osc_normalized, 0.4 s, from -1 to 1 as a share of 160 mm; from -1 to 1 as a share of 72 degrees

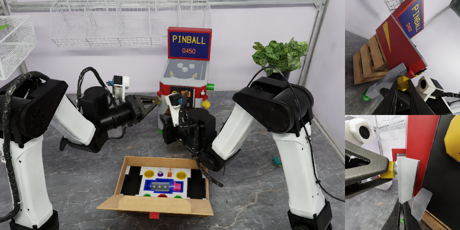R 393 21 130, 83 56 -5, 56 -83 -1, 8. L 387 49 191, 54 -84 1, -51 -32 80, 19. Camera -357 22 678, 81 -3 -58, -4 -100 0

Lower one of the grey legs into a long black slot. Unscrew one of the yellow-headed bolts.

[0.000, 0.000, 0.000, 0.000, 0.000, 0.000, 1.00, -0.006, 0.005, -0.002, -0.338, 0.533, -0.006, 0.79]
